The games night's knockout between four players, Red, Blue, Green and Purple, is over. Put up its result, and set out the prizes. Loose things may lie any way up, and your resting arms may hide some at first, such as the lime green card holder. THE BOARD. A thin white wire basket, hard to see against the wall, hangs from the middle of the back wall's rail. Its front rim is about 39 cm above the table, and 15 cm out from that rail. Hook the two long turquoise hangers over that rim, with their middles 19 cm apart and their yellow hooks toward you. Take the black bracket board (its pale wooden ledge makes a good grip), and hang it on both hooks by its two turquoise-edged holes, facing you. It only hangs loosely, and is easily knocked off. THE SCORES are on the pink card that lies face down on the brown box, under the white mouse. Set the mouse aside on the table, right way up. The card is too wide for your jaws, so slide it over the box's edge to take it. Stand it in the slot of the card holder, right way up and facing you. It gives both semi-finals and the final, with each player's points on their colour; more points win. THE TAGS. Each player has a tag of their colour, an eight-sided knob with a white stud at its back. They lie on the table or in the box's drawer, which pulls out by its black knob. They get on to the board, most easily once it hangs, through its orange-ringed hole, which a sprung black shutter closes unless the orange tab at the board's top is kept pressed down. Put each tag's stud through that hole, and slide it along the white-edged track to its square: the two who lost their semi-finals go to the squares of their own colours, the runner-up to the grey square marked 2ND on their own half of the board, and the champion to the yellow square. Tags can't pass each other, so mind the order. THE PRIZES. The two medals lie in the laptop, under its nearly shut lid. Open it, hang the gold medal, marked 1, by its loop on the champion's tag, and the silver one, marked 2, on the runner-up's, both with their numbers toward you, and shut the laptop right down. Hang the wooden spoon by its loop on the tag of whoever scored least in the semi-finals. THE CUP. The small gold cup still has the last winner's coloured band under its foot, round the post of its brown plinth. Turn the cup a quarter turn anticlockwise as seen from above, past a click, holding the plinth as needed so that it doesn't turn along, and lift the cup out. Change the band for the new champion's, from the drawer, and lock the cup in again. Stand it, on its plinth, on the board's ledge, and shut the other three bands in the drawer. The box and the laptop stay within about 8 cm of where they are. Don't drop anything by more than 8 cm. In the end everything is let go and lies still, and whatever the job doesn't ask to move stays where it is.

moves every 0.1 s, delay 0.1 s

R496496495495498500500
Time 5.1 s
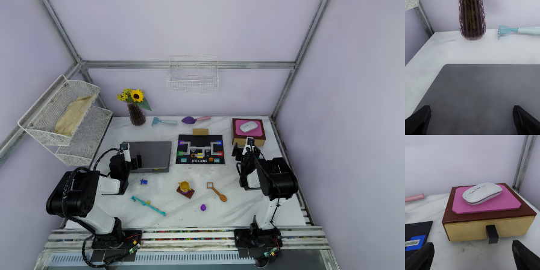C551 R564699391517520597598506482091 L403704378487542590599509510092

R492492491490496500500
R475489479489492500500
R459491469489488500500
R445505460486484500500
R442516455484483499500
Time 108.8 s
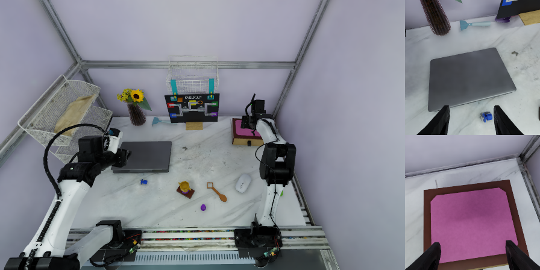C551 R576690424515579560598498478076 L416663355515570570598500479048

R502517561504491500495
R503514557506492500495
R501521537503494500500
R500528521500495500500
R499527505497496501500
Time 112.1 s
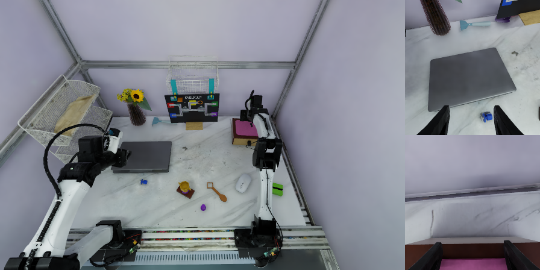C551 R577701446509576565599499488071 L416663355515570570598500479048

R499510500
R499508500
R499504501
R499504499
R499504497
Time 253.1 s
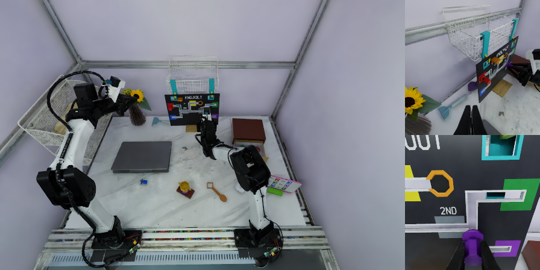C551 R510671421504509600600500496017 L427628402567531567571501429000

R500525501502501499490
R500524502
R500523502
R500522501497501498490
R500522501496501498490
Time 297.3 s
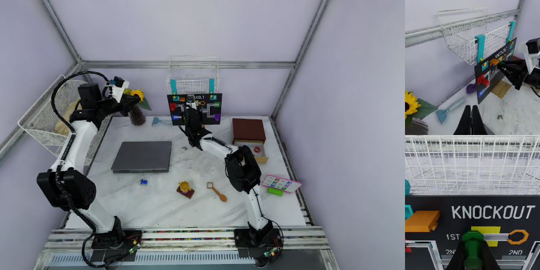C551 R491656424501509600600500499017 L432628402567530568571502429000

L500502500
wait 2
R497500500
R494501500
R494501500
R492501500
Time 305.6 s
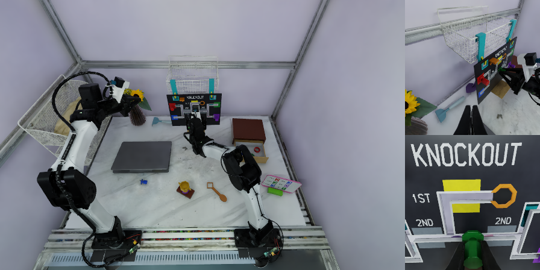C551 R499669423506510599600500494017 L432628402567531567571501429000

R513497501
R509497500
R505498500
R503498501
R503497501
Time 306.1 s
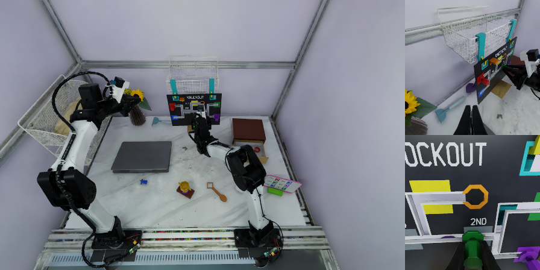C551 R505668423507510599600499493017 L432628402567531567571501429000

R504497501501498501490
R503497501
R500497501
R498498501
R497498500
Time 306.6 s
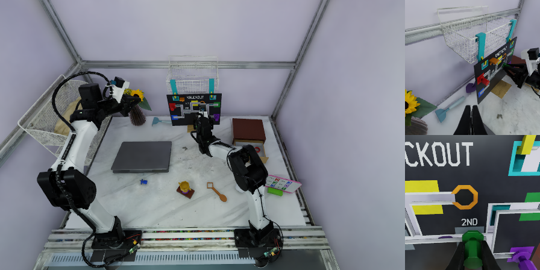C551 R507668423508510599600499492017 L432628402567531567571501429000

R497499500
R497499501
R497499501
R496499501
R496499501
R496499501
R497499501
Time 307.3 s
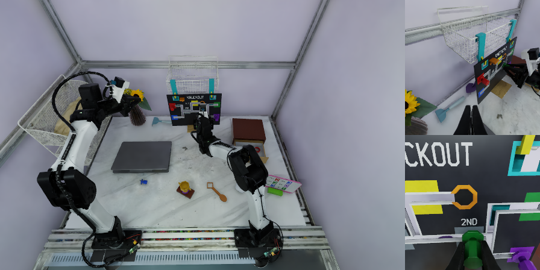C551 R507668423507510599600500493017 L432628402567531567571501429000

R497499500
R497499500
R497499500
R497499500
R498499500
R498499500
R498499500
R498499500
hold
R498501501501498500490
R496503501501495500490
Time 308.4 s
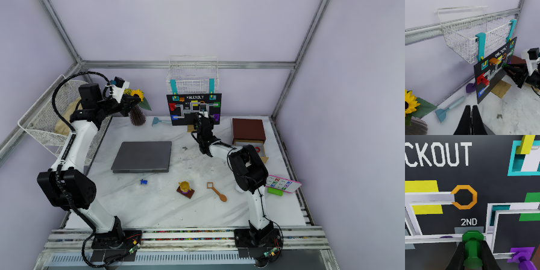C551 R507668423506510599600500494017 L432628402567531567571501429000

R496503500501496500490
R497503501500497500490
R498502501
R499501501
hold
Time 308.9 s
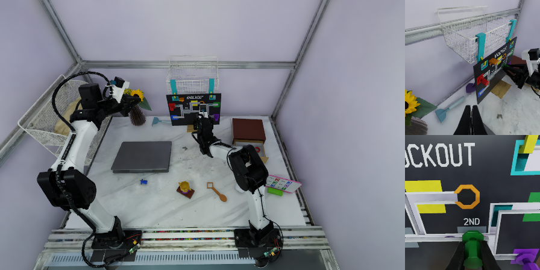C551 R506668423503509600600501497017 L432628402567531567571501429000

hold
hold
hold
R500501502501500499490
R500501504502500499490
R500501505504501499490
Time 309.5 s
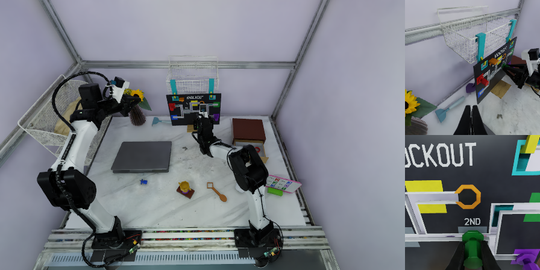C551 R506668423502509600600500498017 L432628402567531567571501429000

R500501506505501500490
R500501505504501500517
R500501504503501500517
R500501503502501500515
R500500502
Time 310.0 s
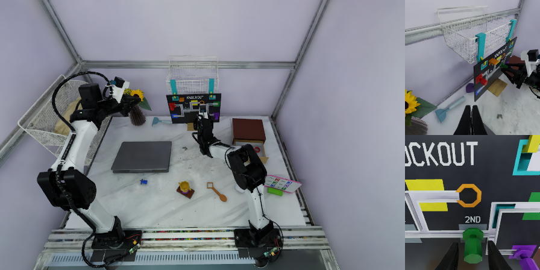C551 R506669424502506600600500498033 L432628402567531567571501429000

R500500502
R500500502
R500501502
hold
R500498501
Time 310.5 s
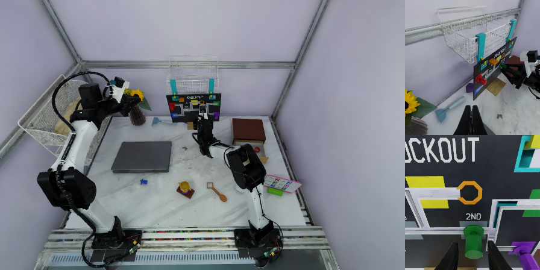C551 R505670424502505600600500498033 L432628402567531567571501429000

R500496501
R500496501
R500496500
R500497500
hold
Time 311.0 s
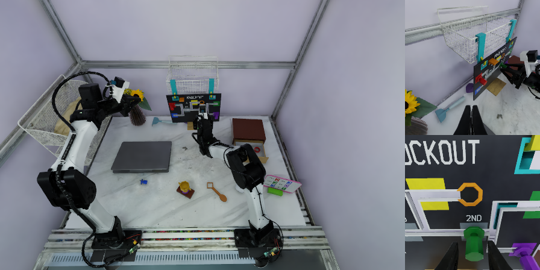C551 R505669425502504600600500498033 L432628402567531567571501429000

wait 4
R501508486495499498500 L498516491495498505514
R502516472490498495500 L496532482491496511507
R514530452475496488500 L493552468485496520506
R523534437464494483500 L490563460481496527500
R535522432460493484500 L491567455479499531506
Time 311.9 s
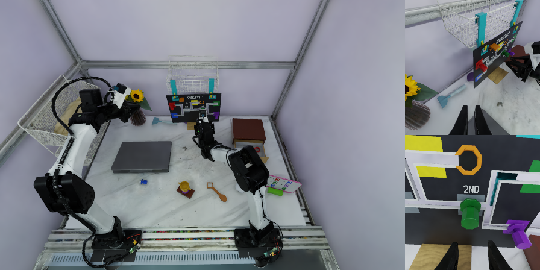C551 R509677415502523597599489500033 L429638395558546567574505433007

R544518432458494487500 L492569453478502533505
R550526432455494490505 L491569452478505535508
R556536430452496491505 L490568451478507536506
R555536430450496494500 L489566451478510537508
R551526429451497498500 L488563451479512538505
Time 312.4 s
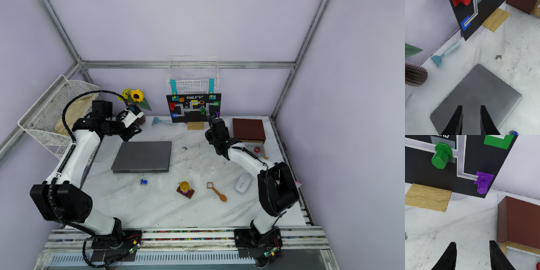C551 R528679394503563577597480512038 L428661378536580549565517426020

R548513435456499502500 L488561452479515539508
R547507438459501505500 L487559452479517539506
R541506444464501506500 L488557453479519539508
R534506449468501506500 L487557454479521539505
R525508460475501506500 L489557455479523538507
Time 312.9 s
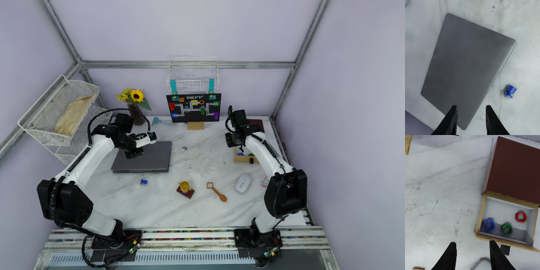C551 R548678380504589546599489513038 L428682362502597525536522409032

R519509469479501505500 L491557456478524537505
R510510477485500504500 L493554461479522533506
R502509481489499503500 L494550466480520529500
R497507483492498502500 L492542472483515522500
R497505486493498502500 L492535476485511518500
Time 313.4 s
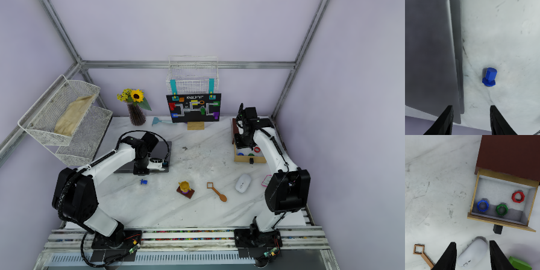C551 R553679375502594534599494511038 L429700349474596509504510401039

R497505488494499501500 L492523484490507512500
R498504489495499501500 L494513490493504508500
R498503491496499501500 L494507493495502505500
R499503493497499501500 L495505493495501504500
R499502496 L495506492494501504500
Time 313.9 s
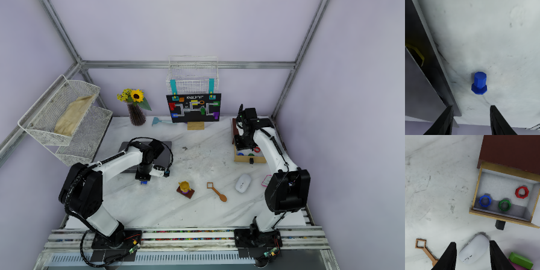C551 R553680373500595530599496512038 L429706346466594506497505400039

R500501498 L495506492494501504500
L495505492494501504500
L495504492495501503500
L497501493497500502500
L498500495
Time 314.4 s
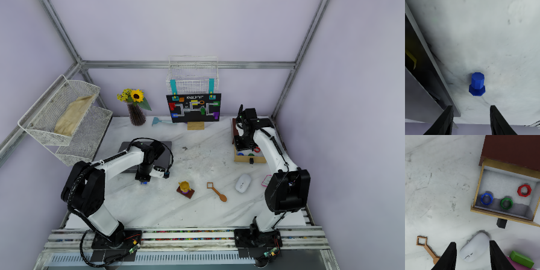C551 R553681372500596529599496513038 L428708345463593502496501400039

L499500497
hold
hold
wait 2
L501509500
L501517500
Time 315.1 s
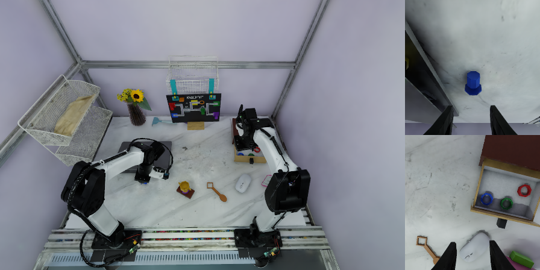C551 R553681372500596529599496513038 L427708344463593501496499400039

L502522501
L504516505
L505513508503500499500
L505511509504500498500
L504513508503500499500
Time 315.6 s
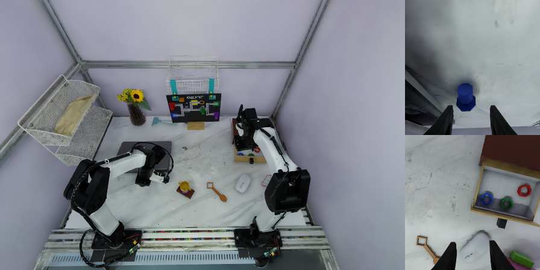C551 R553681372500596529599496513038 L427714342461592499495497400039

L504513506503500499500
L504511507503500498500
L504511507503500498500
L504511507503499498500
L504509507503499498500
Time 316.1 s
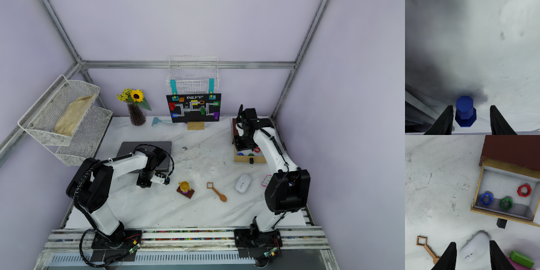C551 R553681372500596529599496513038 L427718342461592499495497400039

L503506506503499499500
L503503507503499498500
L503502506503499499500
L503502505
L503502505
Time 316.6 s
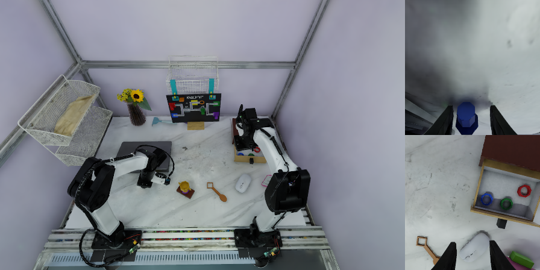C551 R553681372500596529599496513038 L427719342462592500495498400039

L502502504
L501501503
L501500502
hold
hold
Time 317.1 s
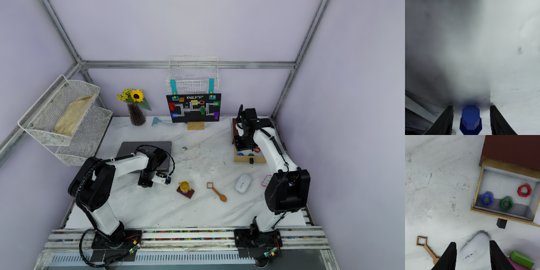C551 R553681372500596529599496513038 L428719343462593501495500400039

L500500500500501500460
L500500500500501500460
L500500500500501500483
L500500500500501500484
L500500500499500500484
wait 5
L501484496498500499490
L502469493497499498490
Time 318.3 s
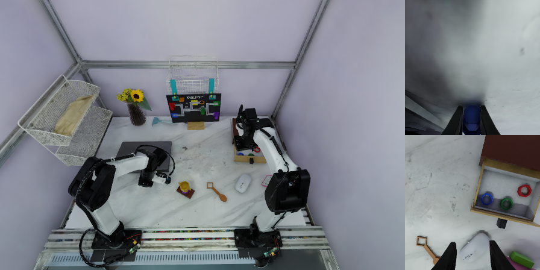C551 R553681372500596529599496513038 L428719343462592501495499400017

L521455500501495487490
L541445508507492476490
L562448514510491467490
L575456515510491462490
L581467514508493459490
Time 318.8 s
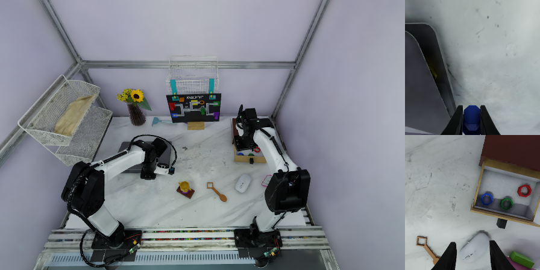C551 R553681372500596529599496513038 L442704348484598507502507400017

L585470517507494457490
L589468522508496454490
L593462527509498452490
L595462528508501452490
L596462529508504452490
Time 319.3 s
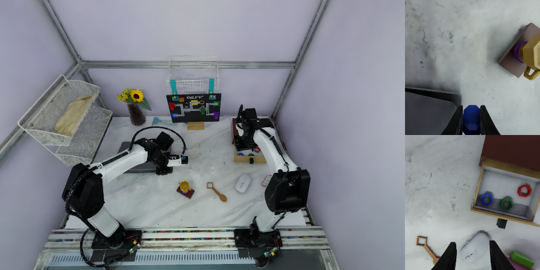C551 R553681372500596529599496513038 L469698353529595511510509401017

L596469527506507453490
L593473524504510453490
L590477521502512454490
L587479519501515455490
L585481516500518457490
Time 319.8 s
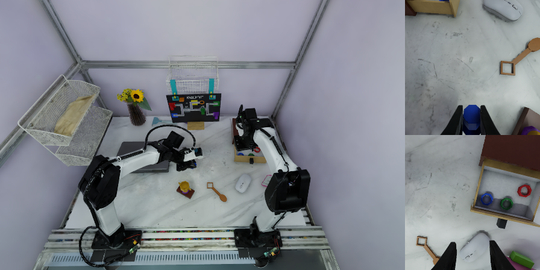C551 R553681372500596529599496513038 L499700359568574505505501400017

L583480514500520459490
L581482514500521462490
L577485513500522464490
L568490514502520469490
L557494514504517474490
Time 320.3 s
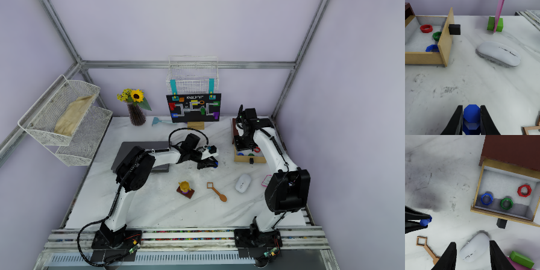C551 R553681372500596529599496513038 L528709366588545485485495401017

L538496508504512481490
L524497503504508487490
L512490498504506490490
L508490498503504493490
L506490498503504494490
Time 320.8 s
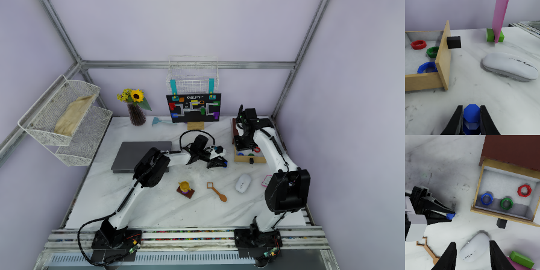C551 R553681372500596529599496513038 L536713368591536478478498403017

L506490498503503494490
L506490498503503494490
L505490498503503494490
L504490498502503495490
L503491499502502496490
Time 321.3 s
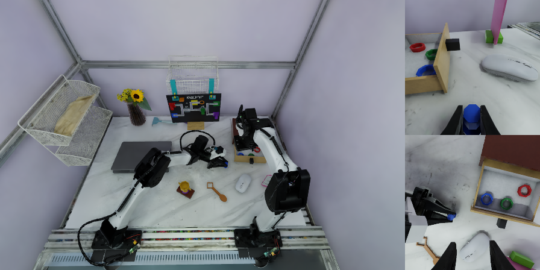C551 R553681372500596529599496513038 L537713368591533477476499403017

L502493500502501497490
L501495501
L501497501
hold
hold
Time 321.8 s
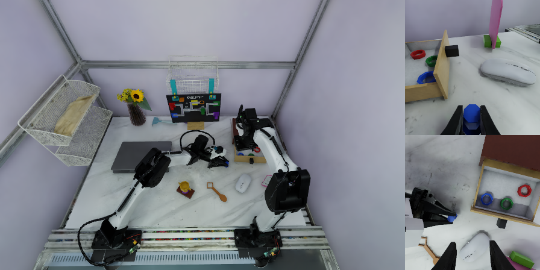C551 R553681372500596529599496513038 L538711368592531476475501403017

L500502501
L500504501
L500506501
L500509501
L499508500
L499506500
L499503500
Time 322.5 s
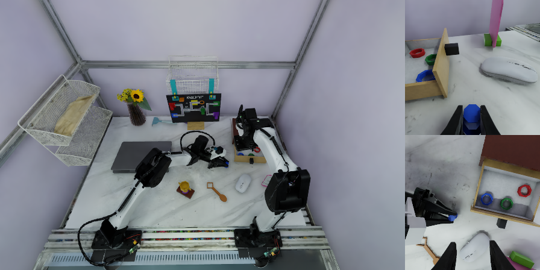C551 R553681372500596529599496513038 L538712368592531476475501403017

L499503500
L499503500
L499503500
L499503500
L499503500
L499503500
L499503500
L499503500
L499503500
L499503500
L499503500
L499502500
L499502500
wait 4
L500501500499500501526
L500500501500500501526
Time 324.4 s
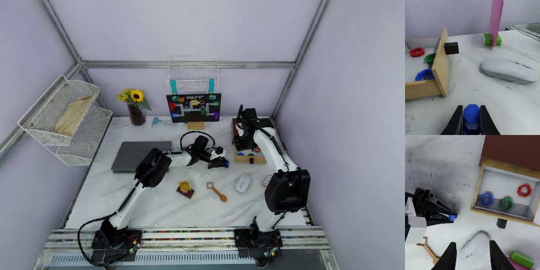C551 R553681372500596529599496513038 L538713368592531476475501403021

L500500501500500501521
hold
hold
L501498501
L501498502
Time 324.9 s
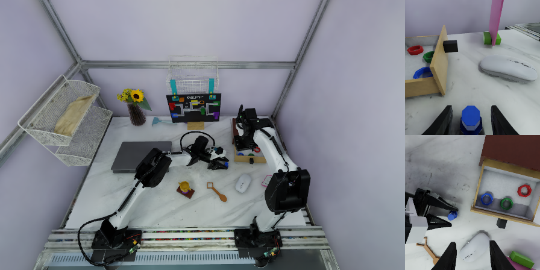C551 R553681372500596529599496513038 L537713367592532476475500403042

L501497502
L501497502
L501497502
L500498501
hold
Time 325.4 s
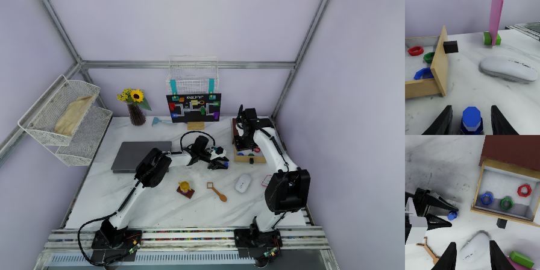C551 R553681372500596529599496513038 L538713368592532476475501403042

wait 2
L495493501
L491486502
R500500499500499500500 L486478504500498500500
R500501498500498499500 L482468506500497499500
R493512496495492497500 L474457509500493499500
R485523494491487495500 L470447511501491498500
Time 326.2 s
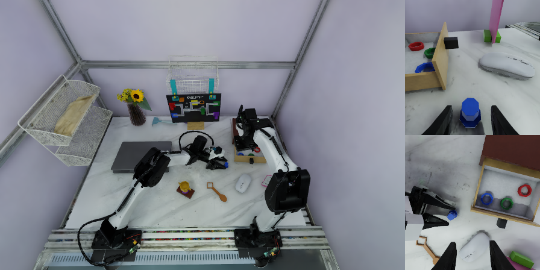C551 R553681372500596528599496515038 L533712369592533478477498403042

R476538491486482494500 L458441513501487498493
R470552489481479493500 L450440515501485499493
R471555490481479493500 L443441518501483499492
R473552492482481493500 L440442520501482499500
R481542493486485494500 L440445518499482500494
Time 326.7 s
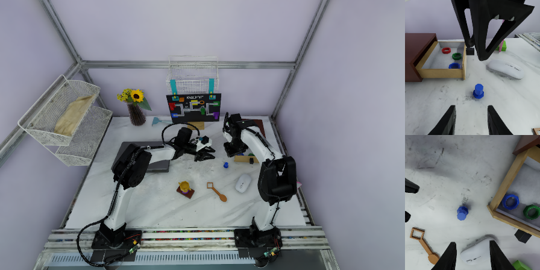C551 R541698370501599510592495539038 L514693376594533496496500400032

R488534493489489495500 L440449514498482500500
R495519496494494497500 L441452512497482500494
R499510498497496498500 L440454511497482501495
R500506499498498498500 L440455512497482501493
R500506498497498498500 L440456511496482500500
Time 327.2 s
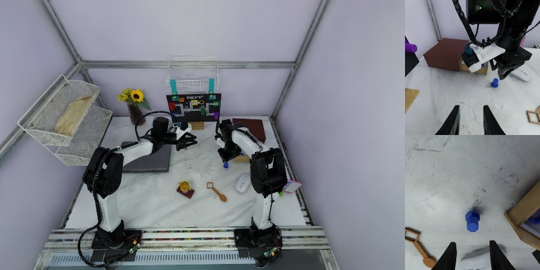C551 R538705369504600503588495547038 L490674384592533519520501402022

R500506498497499498500 L440457510496482500494
R500506498497499499500 L440459509495482500500
R500505498497499499500 L441458509496482500494
R500502498 L441453510497482499500
L441447512499482499495
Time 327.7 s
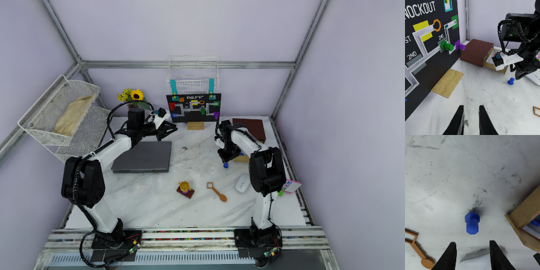C551 R538707368505600501588495548038 L465660392585535540543498410012

R499498500 L441444511500482499500
R499498501 L442443510501482499500
R500498501 L443445509501483498500
L450449507501484498500
L456453506501486498500
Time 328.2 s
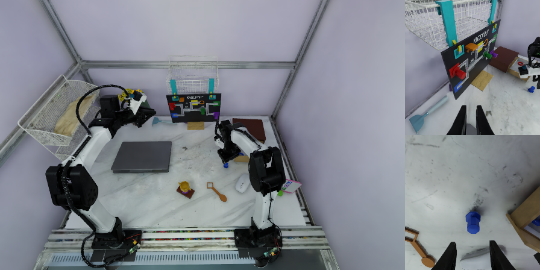C551 R538706368505600501588495548038 L441640400573533560564500423009

L467461503502489499491
L473468502502492499491
L484482500500495499500
L492492499499497498500
L497499499498498498500
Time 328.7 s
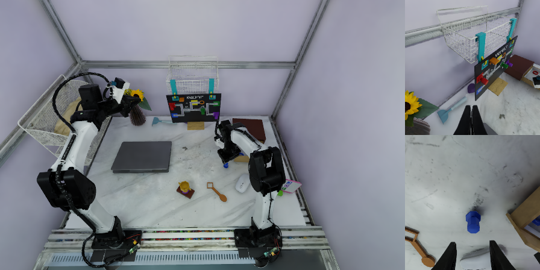C551 R538706368505600500588495548038 L431628402567530568571504429000

hold
hold
hold
R500509500
R500516500
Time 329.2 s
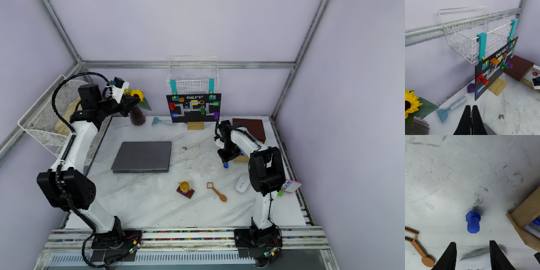C551 R538706368505600501588495548038 L431628402566530568571502430000

R500521500
R501520499
R501519500
R500517500
R500518499500499500500 L500498499
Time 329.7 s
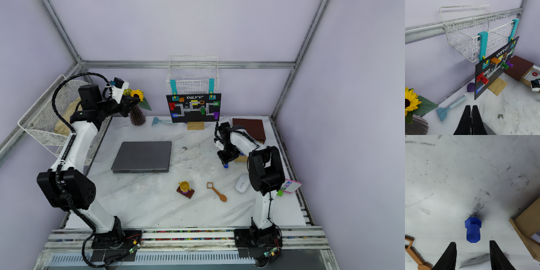C551 R538711369505600501587495548038 L431629402566531568572500430000

R501518498 L500497499
R501518498 L501497499
R501517499 L500497499
R501516499 L500497499
R501513498 L501497499
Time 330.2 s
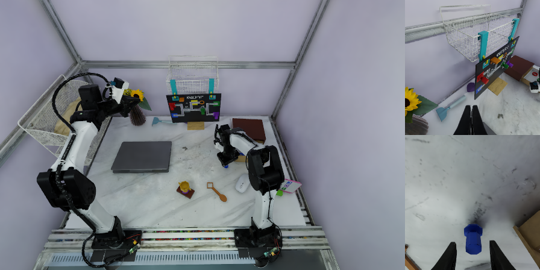C551 R538714369505600502587495549038 L431629402566531568572500430000

R501511498 L501497499
R501509497 L500497499
R501508497 L501498499
R501508496 L501498499
R501508496 L501498499
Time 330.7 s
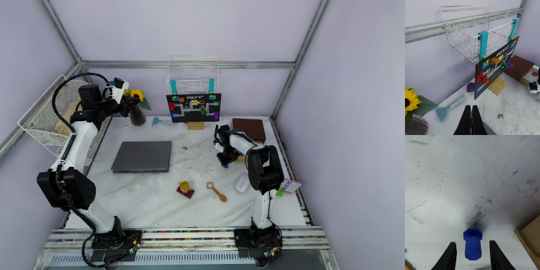C551 R538715369504600502587495549038 L431629402566531568572500430000

R501507497 L500498499
R501505499
hold
hold
R500500500500500500462
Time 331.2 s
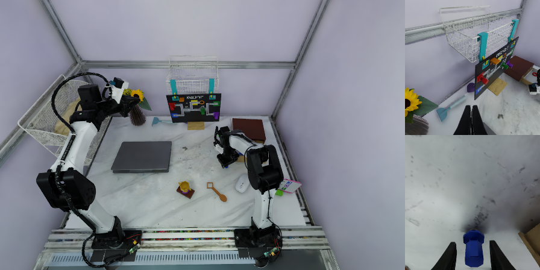C551 R538717368505600501587495549038 L431629402566531569572501430000

R500500499500500500462
R500500499500500500484
R500499499500500500484
R501499500500500500484
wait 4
R501484500500500499490
R502469500
R498448520514502497490
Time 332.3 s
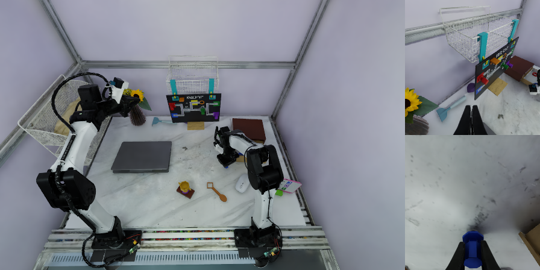C551 R538716367506600499587495549017 L431629402566530569572501430000

R493431542530504496490
R484421550545505497490
R474416551554506498490
R468418549558508502490 L498498503501498500500
R468424549559511505490 L495497506501496500500
